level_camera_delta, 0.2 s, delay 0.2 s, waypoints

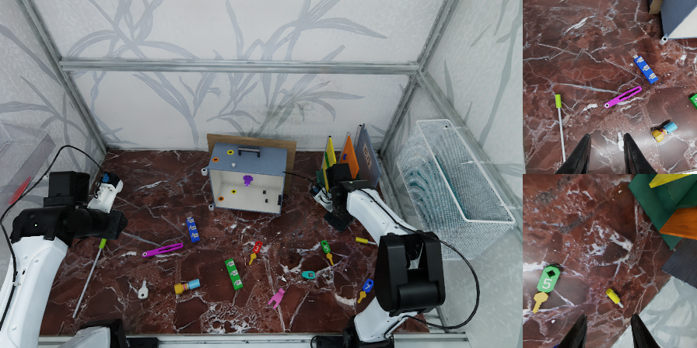R 268 788 496, 25 92 30, 67 -39 63, 37. L -352 663 402, 9 85 53, 98 1 -17, 31. Camera 902, 1 76 65, 100 -2 0

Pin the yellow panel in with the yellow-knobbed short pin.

R541505505478463505501 L500500500500500500499
